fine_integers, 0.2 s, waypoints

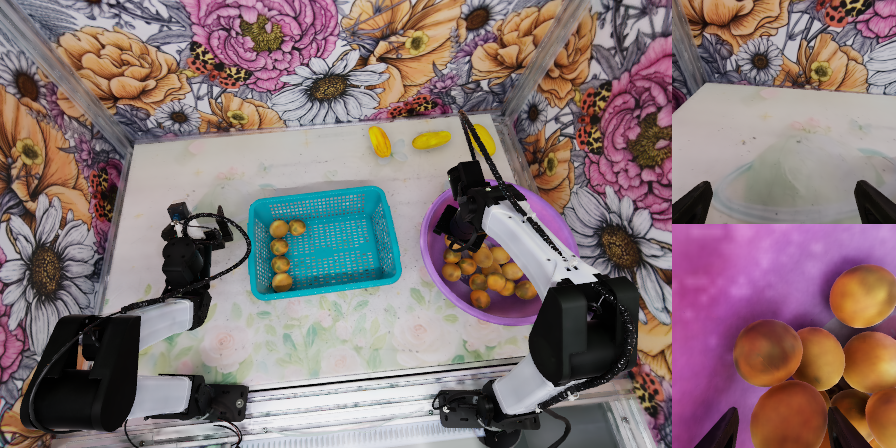R 365 -260 72, 16 -8 -98, -50 -87 -1, 59. L 392 340 116, 95 22 -23, 23 -97 1, 93. Camera 45 4 822, 42 2 -91, 2 -100 -1
36546,-26002,7225,29890,-7962,2763,5854,39233,33962,11621,-23475,-2875,-18548,9300

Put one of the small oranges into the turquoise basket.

36540,-26009,7220,29892,-7948,2760,5766,39233,33963,11623,-23474,-2875,-18548,9300
